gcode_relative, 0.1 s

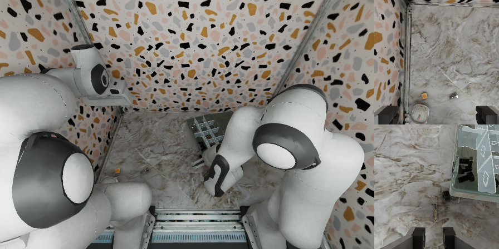R 281 -40 90, 33 18 -93, 47 -88 0, 18. L 390 406 383, 0 0 -100, 3 -100 0, 78. Camera -131 68 894, 65 -1 -76, 0 -100 1

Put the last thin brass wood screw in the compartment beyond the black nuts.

T1 G91 G1 X4.1 Y3.1 Z-7.7 A0.0 B0.0 C0.0 S19.3
T2 G91 G1 X0.0 Y0.0 Z0.0 A0.0 B0.0 C0.0 S78.0
